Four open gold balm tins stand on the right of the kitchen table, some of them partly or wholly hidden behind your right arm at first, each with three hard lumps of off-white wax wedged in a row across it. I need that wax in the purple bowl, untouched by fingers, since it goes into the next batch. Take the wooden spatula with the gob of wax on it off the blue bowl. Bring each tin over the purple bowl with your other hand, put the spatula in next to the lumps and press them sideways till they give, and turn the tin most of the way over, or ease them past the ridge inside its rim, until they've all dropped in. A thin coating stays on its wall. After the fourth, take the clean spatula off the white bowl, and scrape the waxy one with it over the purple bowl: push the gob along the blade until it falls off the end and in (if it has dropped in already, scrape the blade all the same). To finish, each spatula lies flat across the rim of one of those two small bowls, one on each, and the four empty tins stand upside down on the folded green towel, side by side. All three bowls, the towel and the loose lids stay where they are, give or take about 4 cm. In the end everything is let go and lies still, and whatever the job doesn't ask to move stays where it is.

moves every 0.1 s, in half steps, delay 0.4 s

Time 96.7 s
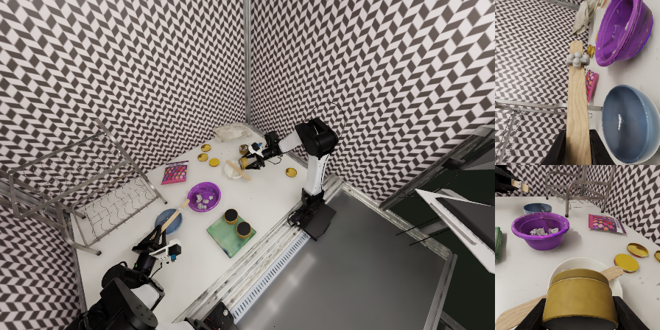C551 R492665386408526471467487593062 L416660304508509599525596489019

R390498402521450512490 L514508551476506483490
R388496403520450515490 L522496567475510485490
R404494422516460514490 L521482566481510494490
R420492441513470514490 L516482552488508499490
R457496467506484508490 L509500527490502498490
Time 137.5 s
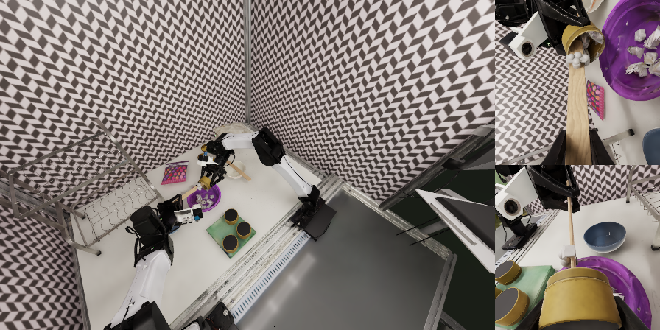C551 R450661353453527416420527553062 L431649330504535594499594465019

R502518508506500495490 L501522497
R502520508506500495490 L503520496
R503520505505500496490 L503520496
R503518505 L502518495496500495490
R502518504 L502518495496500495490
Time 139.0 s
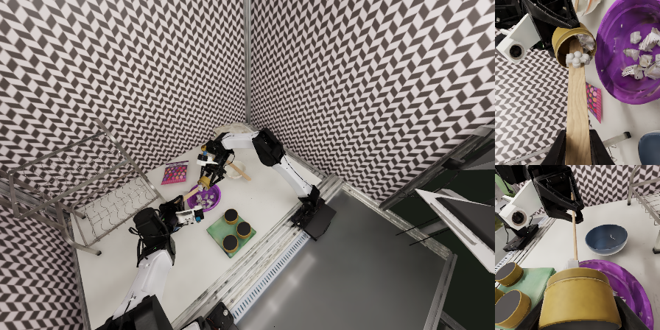C551 R450660352454528416420527553062 L432652330505535593500594465019

R499502507 L496496500
R500502504 L496494500
R500502504 L496494500
R500502504 L496494500
R500502504 L496494502
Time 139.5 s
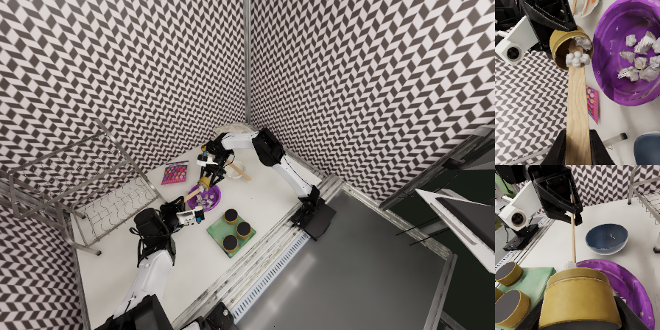C551 R450660352454528416420527553062 L432652329506536593501593464019

L496494502
L498494501
L492476484521502497490
L486458467540504491490
L483468446545504487490
L485466441547506486490
R502504499 L480460441543508492490
R502506499 L472464438538508497490
R504514503515504477490 L464470431531506500490
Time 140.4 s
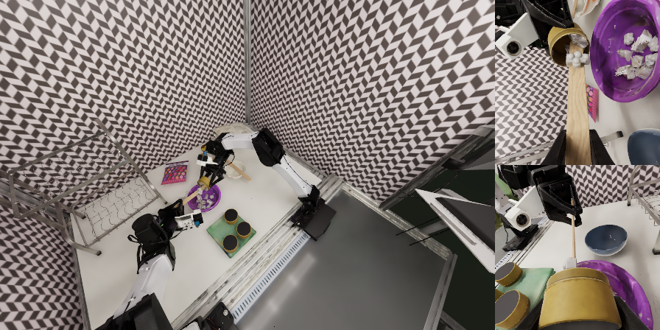C551 R450660352454527416419526553062 L430655325506532595505594468019

R505522506530508456490 L462480427528504502490
R507528510544514441490 L467488441521502501490
R507520510556516433490 L470494452515500499490
R503502510563522438490 L486486476512502503490
R502490513567526441490 L496478491512502505490
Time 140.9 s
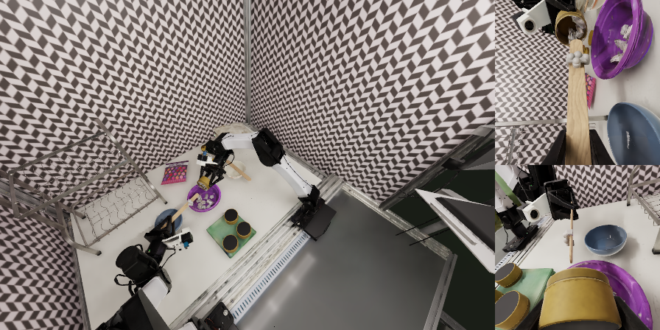C551 R450661353454530416421529554062 L422658310505518598516597482019

R507490514568534443490 L504476500510504506490
R505492520569538446490 L503478501509504505490
R509496522570544448490 L503482501509502505490
R510494524573548453490 L501482502506502504490
R508490521573548462490 L501484502506500504490
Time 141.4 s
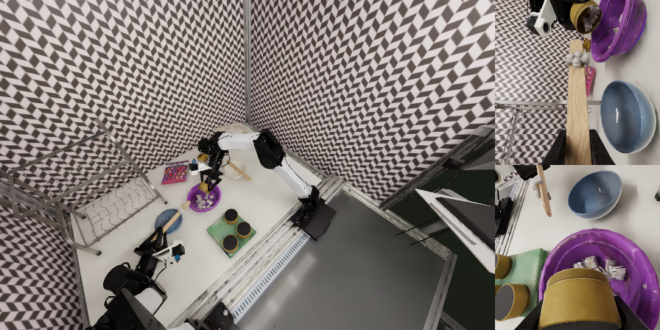C551 R450667351466566433439539569062 L417660302503513599519597486019

R505484520574548469490 L500488500
R501476515562538481490 L498490501
R494470514552530493490 L500496500
R508468516535518499490
R522460518523510502490
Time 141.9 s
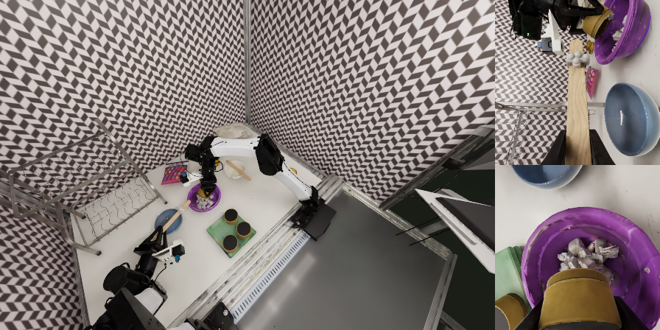C551 R449672348482593467465525590062 L417658303504511599518598489019

R536452518515506504490
R538444515513504505490
R521446516513504509490
R509458518513504509490
R503470521512504507490
